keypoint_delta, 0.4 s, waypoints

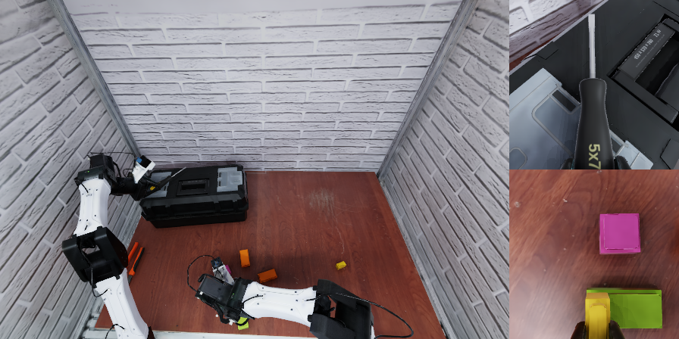R -113 847 254, -21 88 43, 88 -2 47, 14. L -398 684 575, 56 65 51, 71 -6 -70, 25. Camera 891, -2 72 69, 100 3 0

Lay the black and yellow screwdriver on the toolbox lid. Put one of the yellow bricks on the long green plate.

R498507500515500506489501492 L500504499480498524515493490
